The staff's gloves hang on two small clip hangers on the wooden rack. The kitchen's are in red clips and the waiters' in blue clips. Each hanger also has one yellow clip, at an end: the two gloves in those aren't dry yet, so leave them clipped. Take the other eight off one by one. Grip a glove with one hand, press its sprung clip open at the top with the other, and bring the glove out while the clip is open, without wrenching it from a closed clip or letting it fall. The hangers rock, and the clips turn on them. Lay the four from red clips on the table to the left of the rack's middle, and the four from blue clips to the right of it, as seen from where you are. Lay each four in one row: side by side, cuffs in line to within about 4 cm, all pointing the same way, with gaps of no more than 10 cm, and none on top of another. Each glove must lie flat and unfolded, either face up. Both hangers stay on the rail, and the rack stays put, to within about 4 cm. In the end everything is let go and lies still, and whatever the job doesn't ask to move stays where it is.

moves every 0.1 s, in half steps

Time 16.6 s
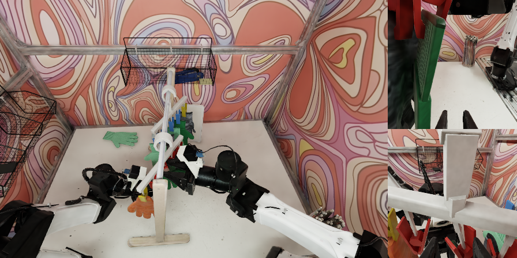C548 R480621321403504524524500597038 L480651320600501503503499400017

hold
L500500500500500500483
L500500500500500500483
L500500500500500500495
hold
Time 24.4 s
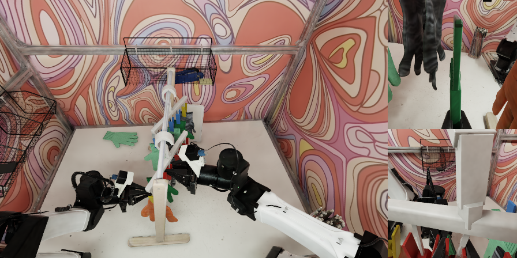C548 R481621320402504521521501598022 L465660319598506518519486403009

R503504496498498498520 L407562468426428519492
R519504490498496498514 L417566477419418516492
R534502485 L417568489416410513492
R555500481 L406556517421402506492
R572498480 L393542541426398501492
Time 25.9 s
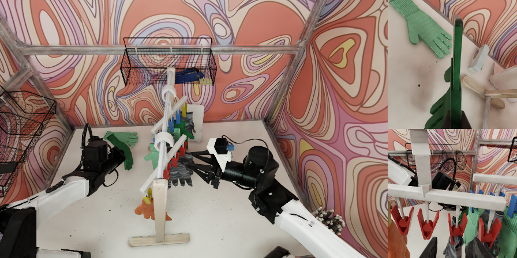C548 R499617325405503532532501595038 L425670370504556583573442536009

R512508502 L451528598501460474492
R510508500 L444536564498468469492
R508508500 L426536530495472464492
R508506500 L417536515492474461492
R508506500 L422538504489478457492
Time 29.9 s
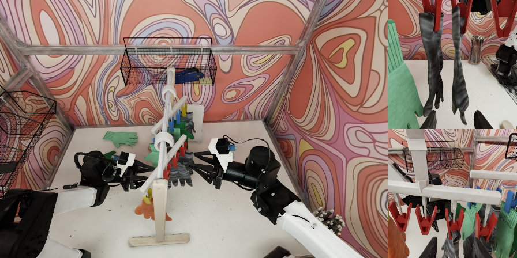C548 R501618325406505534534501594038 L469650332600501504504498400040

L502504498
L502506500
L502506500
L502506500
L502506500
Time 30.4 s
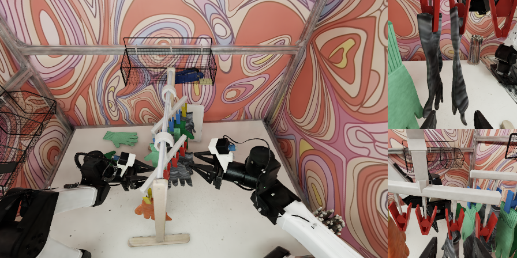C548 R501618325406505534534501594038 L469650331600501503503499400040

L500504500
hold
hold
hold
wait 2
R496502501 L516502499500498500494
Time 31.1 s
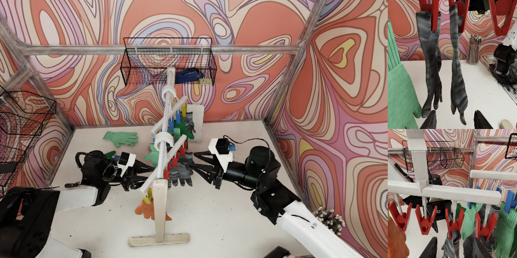C548 R501618325406505534534501594038 L469651331600501501501499400039

R491502504 L533504497500496500494
R486502507502502502500 L551504498
R484502507 L556504506500490500500
R483500505 L555504511498488500500
R485502505 L554502513498488500500
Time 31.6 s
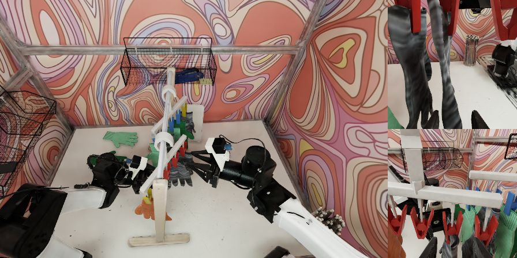C548 R498619327406504535535500594038 L480652328600501499499500400034

R485504505 L540500514498490500500
R483504505 L526498514498492500500
R483504505 L510498512498492500500
R483502505 L502498509
R483500505 L501498506498496500488
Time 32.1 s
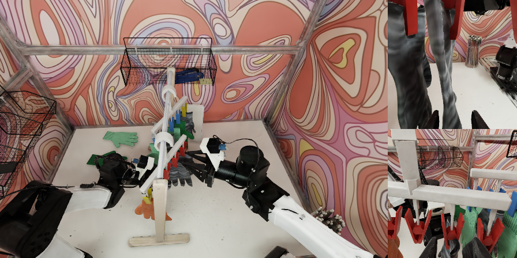C548 R495620328406505535535500594038 L484652329600501500500500400032

R483498505 L501498506498496500488
R478496508 L501498506498496500471
R476492509 L501498506498496500477
R471488510 L501498504498496500484
R469480512 L501498504500498500484
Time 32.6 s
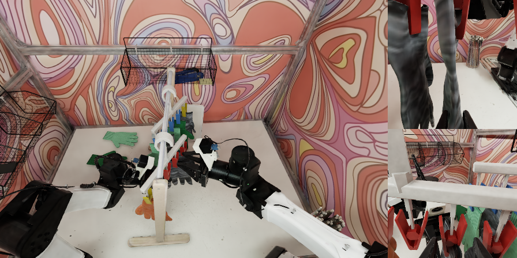C548 R491623330406506535535501594038 L484652330600501501501499400017

R467476510 L500498502500498500484
R469478510
R476480507
R485482505501500504500
R491480502
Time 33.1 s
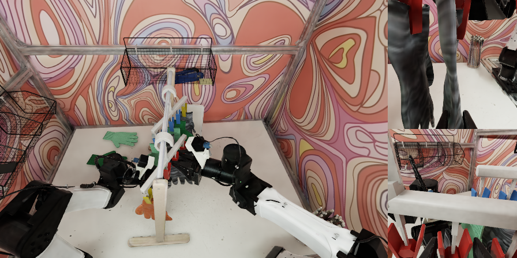C548 R486624331406506535535501594038 L484652330600501502502499400017

R494478501
R494478499
R494480499
R494482499
R496486499
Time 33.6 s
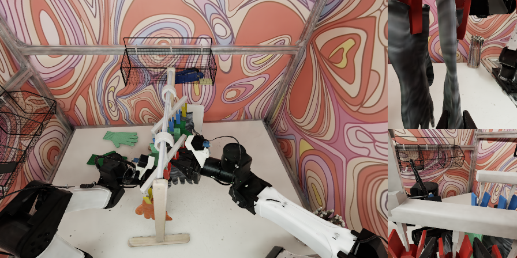C548 R486622331406505534534501594038 L484652330600501502502499400017

R498492500
hold
hold
hold
R500500500500500500472
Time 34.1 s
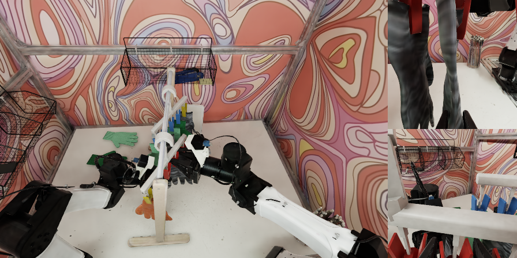C548 R486621331406504534534501594033 L484652330600501502502498400017

R500500500500500500472
R500500500500500500483
R504510503496502497491
R504510503496500497491
R504510503496500497491
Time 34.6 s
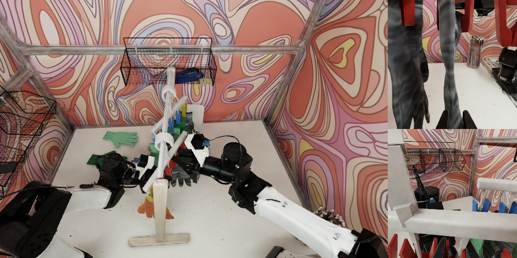C548 R485620331406503534534500594019 L484651330600501502502499400017

R502510502 L496518497504502499490
R500510500 L495534497509504498490
R500510500 L475554493502502500490
R500510500 L459570489491500504490
R500510500 L417560485478484508490
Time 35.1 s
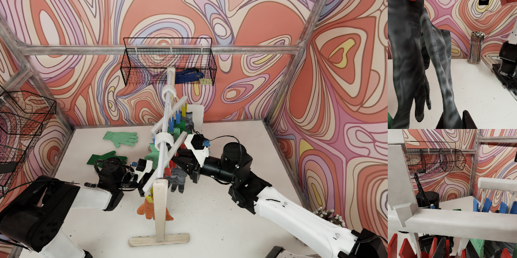C548 R485620330406503533533500594019 L480658330600502504504497400017

R502508502 L388548481467470510490
R502508500498500498520 L376540470452446513490
R502510498496500497520 L380532461442428514490
R517502489498498498513 L396538462435416509490
R529488477504494501500 L404550472428408503490
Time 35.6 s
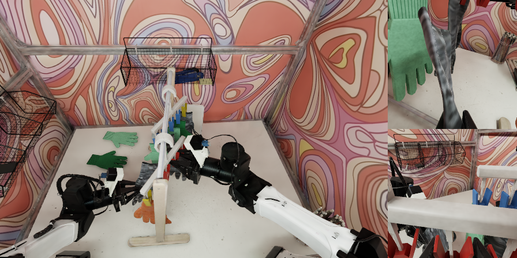C548 R486623331406508534534503594038 L459658324592509538539483410017

R550478467505488503500 L401560496426402493490
R562468456509482506500 L392560516429398487490
R558466465511470506500 L383558541433396478490
R548470473513460507500 L378558558436394472490
R534480493511452504500 L379554571439394467490
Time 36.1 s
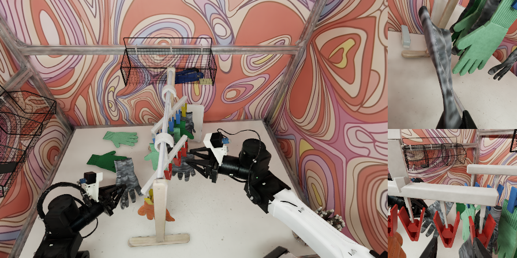C548 R499621331404507527528505596038 L439662327553523582580455461017

R525478505511446504500 L384536578448394465490
R520474512513444507500 L398522585457398462490
R521476515513444507500 L408514589463402460490
R522478513513450507500 L418512587472414459490
R522476513513454507500 L425508584480424457490
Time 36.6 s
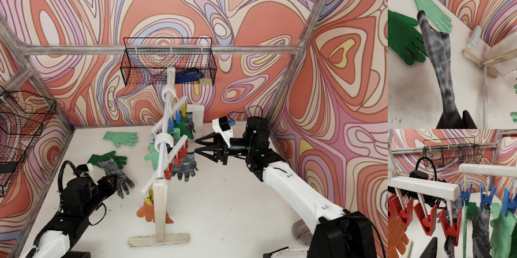C548 R504621341400505504504508600038 L424673341512549586573437526016

R515476507513466505500 L430510563491444457490
R509478504513476505500 L431514545499462457490
R506484493511482504500 L421522524501470455490
R502488488509488504500 L426530513502480453490
R501490486509490504500 L435538499500488451490
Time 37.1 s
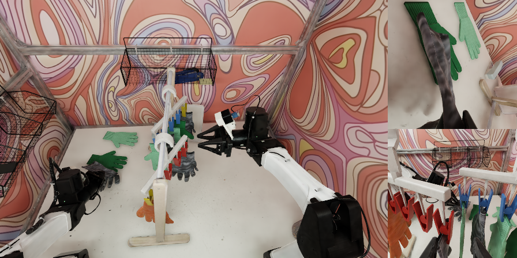C548 R506619344400504494495506600038 L407679346499554584544425549016

R500488488509492504500 L443546490500492449490
R500488488509492504500 L457546481500496449490
R500488490509494504500 L466542477502498451490
R500488492508494502500 L483536474503502458490
R501490494508496502500 L493532474504504462490
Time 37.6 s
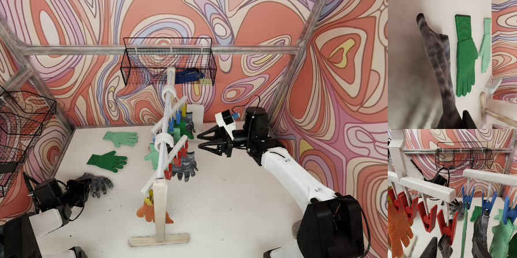C548 R506618343400504492492503600038 L394688342506556583516418554016

R501492496 L503524474504504470524
L506520473501504478524
L507522458488506489520
L504526442474506497500
L505518427459508510500
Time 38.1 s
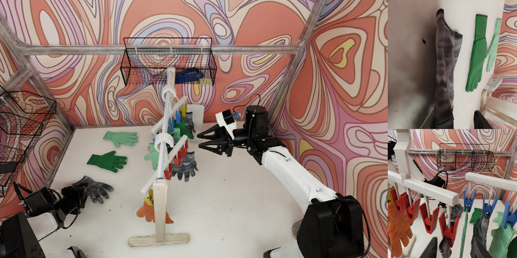C548 R506617343400503491491501600038 L392691335510559580509420559039

L504506423451512520500
L513478437456520534500
L523464448461528539500
L553454472487546540491
L576450498510564541491
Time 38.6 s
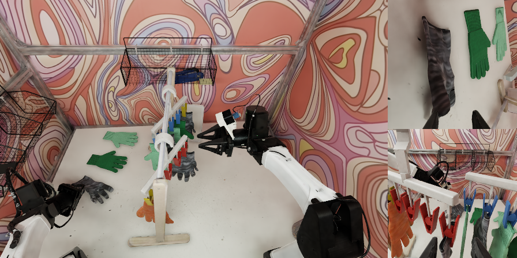C548 R506617342400503491491501600038 L395679329504569572539432562033

L598460510529576539494
L614462524541584537500
L625466520550588535500
L627464520557588532500
L628452514565586532500
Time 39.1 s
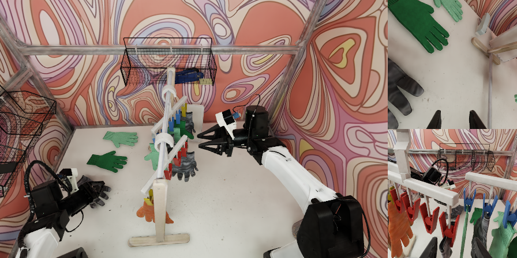C548 R506617342400503491491501600038 L417672332530553579574435515030

L631444511572586529500
L632434505578586529500
L629426500582584527500
L627418500587582524500
L625416499592580521500
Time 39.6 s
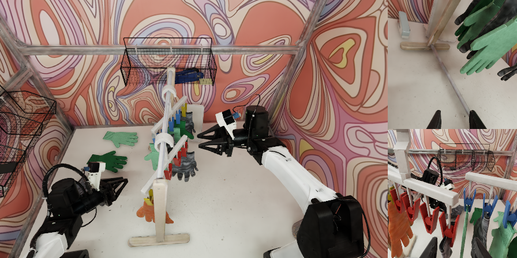C548 R506617342400503491491501600038 L440663333562529573575452455030

L621420507592574517500
L618422510593570513500
L612426519586560508500
L606422530581552503500
L590434531564536499500
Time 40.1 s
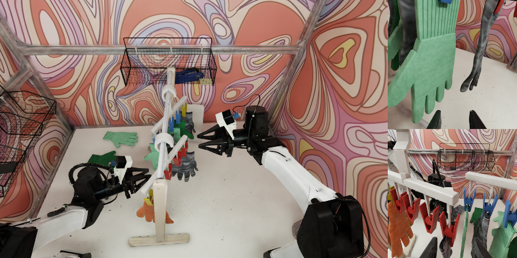C548 R506618342400503491491501600038 L465656337589508545545486412030

L574456528544524497500
L548474514527514497500
L531488510515508499500
L513494507508504500500
L507498506506502499500
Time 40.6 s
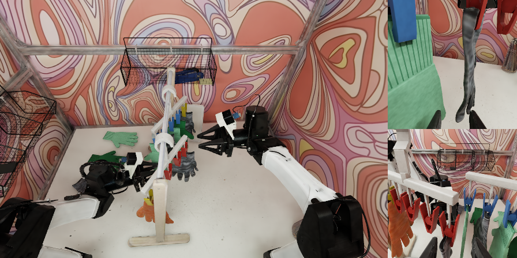C548 R506618342400503491491501600038 L473651339593502537537497407030

L505502505
L503502505
L503502505
L503504505
L503502505
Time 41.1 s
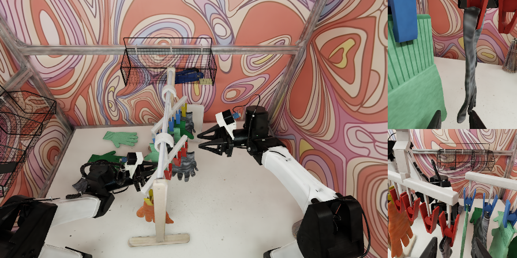C548 R506618343400503491491501600038 L473652339593501537537498407030

hold
hold
hold
hold
hold
hold
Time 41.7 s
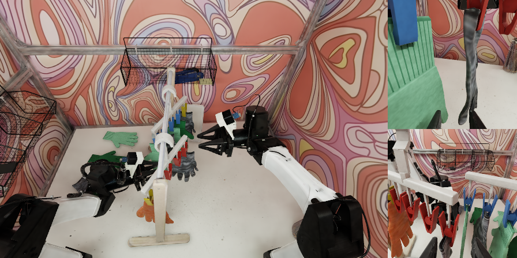C548 R506618343400503491491501600038 L474651340593501536536499407030

L460528487489492512514
L419554475481484525514
L378592460466470544508
L362626449451462557500
L361646451438460563500
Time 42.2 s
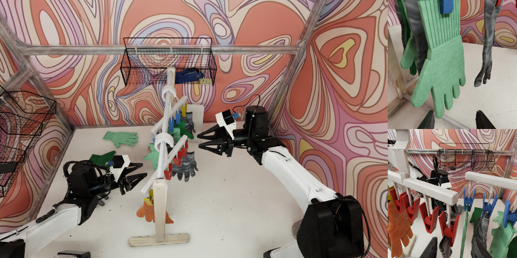C548 R506618343400503491491501600038 L458654339585515550550503414043

L354660453429456567500
L338648462425456568500
L334622465428460569500
L338604462428468563500
L342596457425472558500
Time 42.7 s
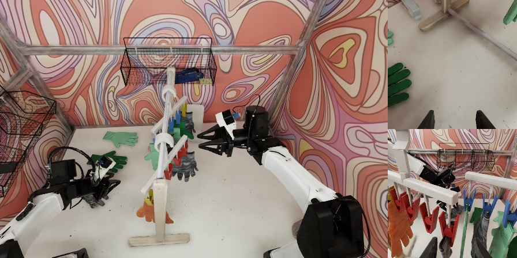C548 R506618343400503491491501600038 L424676339548567557576501435043

L350582456430476551500
L360570458435480546500
L390560461446486534500
L413556466456488524500
L448546467469492514500
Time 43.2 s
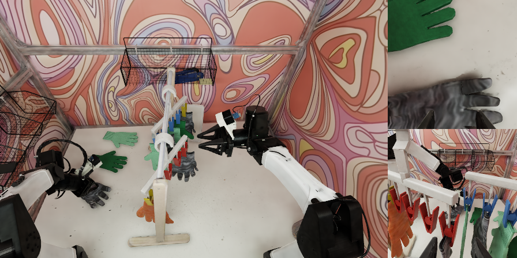C548 R506618343400503491491501600038 L399687339521590538583503445043

L469536471476494505500
L489520475484496501500
L496512479488498498500
L500506480491498496500
L502504480491498496500
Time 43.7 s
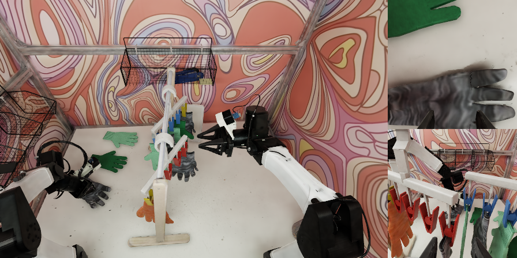C548 R506618343400503491491501600038 L396690338518593533584503445043

L502504480491496496500
L504504478491496494500
L504504480493496494500
L503504486495498497500
L504502493
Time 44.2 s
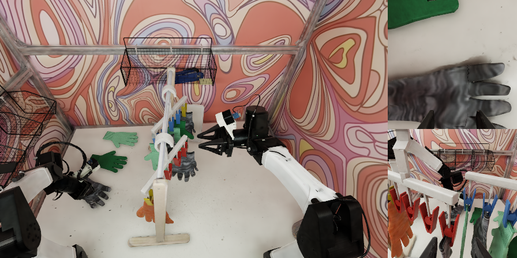C548 R506618343400503491491501600038 L396691336519593530584500446043

L505502495
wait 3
L500506502
L497510505
L496512507
L496516511
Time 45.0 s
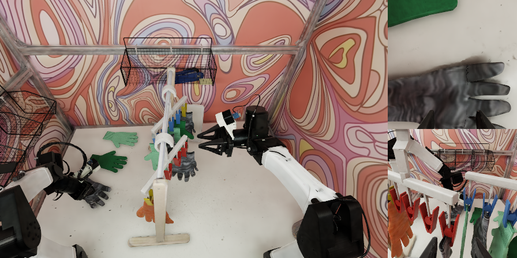C548 R506618343400503491491501600038 L396691335519594530584500446043

L493518513
L493516513
L494516511
L496516509
L496520507
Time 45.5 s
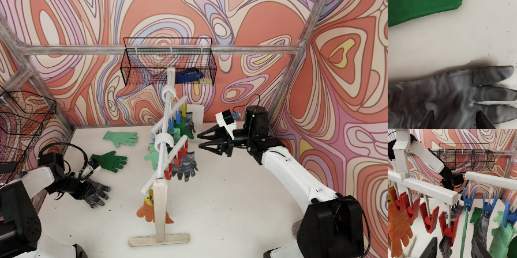C548 R506618343400503491491501600038 L396694337519594530584499446043

L499524504
L500526502
L499526504
L499518504
L499512504
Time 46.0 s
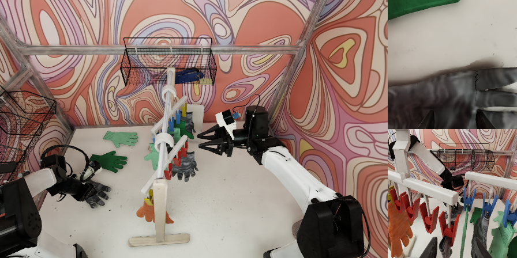C548 R506618343400503491491501600038 L396697337519594530584499446043

L499508504
L500508502
L500508502
L500506500
hold
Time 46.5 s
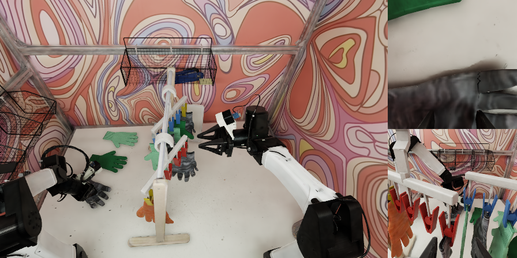C548 R506618343400503491491501600038 L395698337519593530584500446043

hold
L502502511500486498500
L502502519500474498500
L502500529500460500500
L501500533500456502500
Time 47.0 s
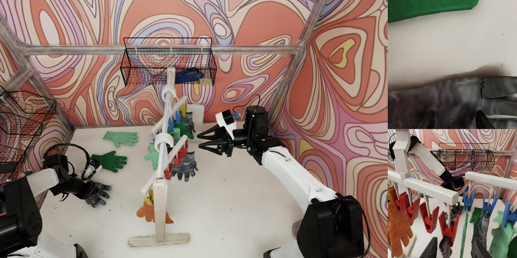C548 R506618343400503491491501600038 L396698339517593532590499456043

L499502535500454502500
L494506529500456502500
L493506525500460502500
L493504523500464502500
L495502523500466502500
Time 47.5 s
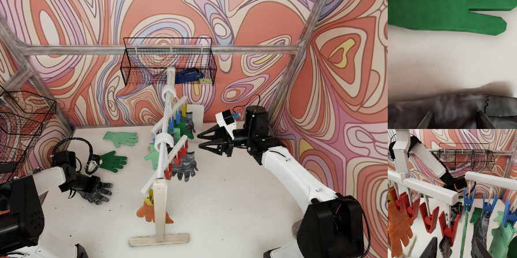C548 R506618343400503491491501600038 L397699344509593535597499477043

L495502523500466502500
L494504519500472502500
L493502513500480502500
L492500509500488502500
L492500507499492504500
